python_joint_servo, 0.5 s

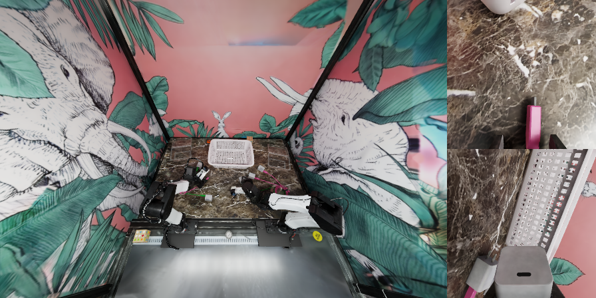R joints 58 76 26 12 39 -75, 259 -90 108, 85 17 -49, 44 28 85, 34. L joints -9 87 28 5 18 26, 302 193 24, 48 -42 -77, -66 -75 -1, 37. Camera -119 63 900, 63 -1 -77, 0 -100 2
right.servo_j([1.019, 1.333, 0.451, 0.214, 0.682, -1.309])
right.gripper.move(0.034)
left.servo_j([-0.155, 1.525, 0.485, 0.087, 0.322, 0.450])
left.gripper.move(0.037)

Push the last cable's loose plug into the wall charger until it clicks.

right.gripper.move(0.018)
left.servo_j([-0.164, 1.575, 0.472, 0.166, 0.354, 0.453])
left.gripper.move(0.038)
